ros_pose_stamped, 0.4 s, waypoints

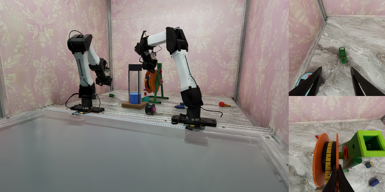R 359 8 218, 71 -11 -70, -11 -99 4, 5. L 345 391 106, 75 20 -64, 19 -98 -8, 68. Camera -796 -343 273, 92 33 -19, 34 -94 0
right_pose: {position: {x: 0.3593, y: 0.0083, z: 0.2180}, orientation: {x: 0.920, y: -0.045, z: 0.388, w: 0.041}}
right_gripper: {position: 0.0049}
left_pose: {position: {x: 0.3453, y: 0.3913, z: 0.1063}, orientation: {x: -0.902, y: -0.068, z: -0.420, w: 0.077}}
left_gripper: {position: 0.0684}

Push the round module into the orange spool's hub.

right_pose: {position: {x: 0.3594, y: 0.0084, z: 0.2179}, orientation: {x: 0.920, y: -0.044, z: 0.388, w: 0.041}}
right_gripper: {position: 0.0000}
left_pose: {position: {x: 0.3142, y: 0.4298, z: 0.0925}, orientation: {x: -0.989, y: 0.098, z: -0.099, w: 0.057}}
left_gripper: {position: 0.0936}
